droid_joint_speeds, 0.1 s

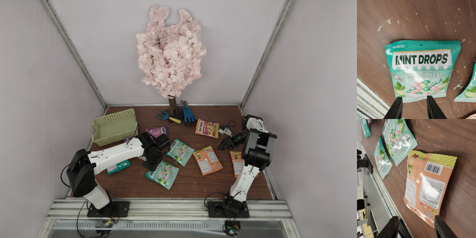R joints -21 117 87 -92 -39 -57, 292 -306 102, -16 74 -66, 33 -58 -74, 47. L joints -51 96 75 -69 0 -112, 187 73 99, -1 0 -100, 87 -49 -1, 31. Camera -125 -71 871, 65 2 -76, 1 -100 -2

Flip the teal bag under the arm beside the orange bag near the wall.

[-0.01, 0.13, 0.02, 0.00, 0.03, 0.00, 0.50, 0.00, 0.00, 0.00, 0.00, 0.00, 0.00, 0.68]
